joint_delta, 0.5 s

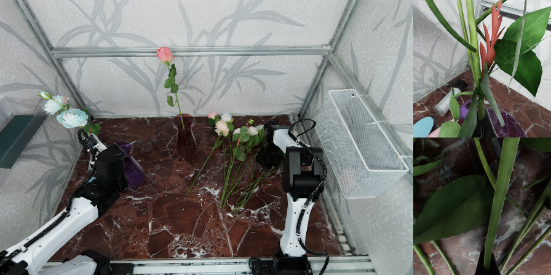R joints -2 124 93 -59 0 32, 406 -322 13, -2 0 -100, -56 -83 1, 1. L joints -22 65 41 7 -52 -27, 354 298 260, 85 49 -18, 52 -82 24, 1. Camera -114 -51 882, 63 -1 -78, -2 -100 0

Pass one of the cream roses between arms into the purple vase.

R507419510511565503499 L503503428594503477530
